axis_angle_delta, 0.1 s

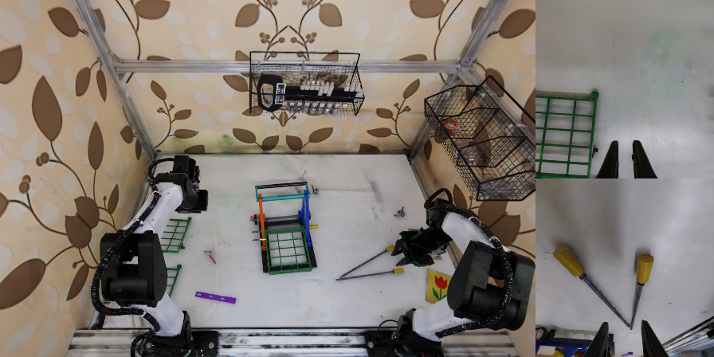R 224 -338 70, 0 31 -95, -99 -15 -5, 28. L 378 297 133, 34 -1 -94, 0 -100 1, 12. Camera -130 63 898, 63 0 -77, 0 -100 0

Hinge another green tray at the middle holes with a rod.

right position: -1.7 -0.2 0.0; rotation: 0.23 0.94 -0.23 3.8; gripper: 2.8
left position: 0.9 6.3 -1.9; rotation: 0.07 -0.02 -1.00 6.9; gripper: 1.2
